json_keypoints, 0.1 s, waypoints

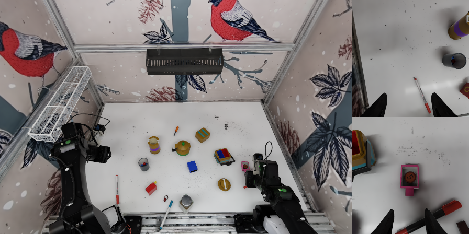R 196 -311 58, 59 -4 -80, -8 -100 -1, 40. L 248 374 193, 41 -8 -91, -18 -98 0, 60. Camera -119 49 883, 64 0 -77, -1 -100 -1
{"right": {"points": [124.5, -305.6, 154.8, 198.0, -281.1, 58.5, 193.2, -340.4, 58.1]}, "left": {"points": [198.7, 382.8, 301.6, 241.3, 334.6, 192.8, 255.3, 412.9, 192.7]}}

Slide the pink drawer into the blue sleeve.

{"right": {"points": [152.9, -305.1, 140.9, 225.8, -280.9, 44.1, 220.8, -339.8, 43.7]}, "left": {"points": [198.3, 382.3, 301.6, 241.3, 334.5, 192.6, 255.4, 413.4, 193.0]}}
